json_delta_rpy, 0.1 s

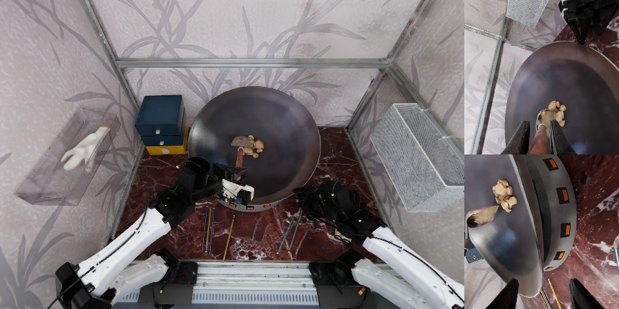R 232 -166 155, 64 40 -66, -51 -42 -75, 50. L 239 46 308, 53 -79 -31, -47 3 -88, 19. Camera -117 70 881, 60 1 -80, 1 -100 -1

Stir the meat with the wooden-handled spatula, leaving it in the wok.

{"right": {"position": {"x": 1.7, "y": 1.1, "z": -1.9}, "grip": 0.56}, "left": {"grip": 0.00}}
